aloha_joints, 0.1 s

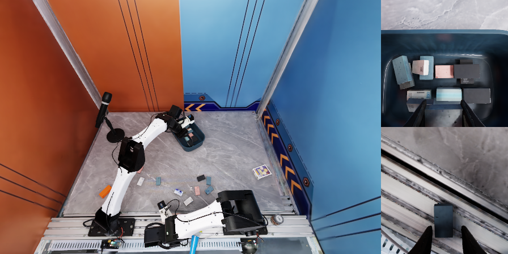R joints 98 104 62 -41 17 67, 2 32 20, 28 16 -95, 49 -87 0, 38. L joints -29 145 133 -49 16 25, 505 -26 68, 28 -45 -85, -85 -52 -1, 43. Camera -126 -61 874, 64 0 -76, -1 -100 -1
[-0.508, 2.536, 2.328, -0.860, 0.274, 0.444, 0.46, 1.717, 1.809, 1.080, -0.716, 0.295, 1.176, 0.41]

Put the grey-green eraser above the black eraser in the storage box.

[-0.523, 2.587, 2.329, -0.828, 0.258, 0.426, 0.61, 1.718, 1.851, 1.060, -0.653, 0.298, 1.168, 0.41]
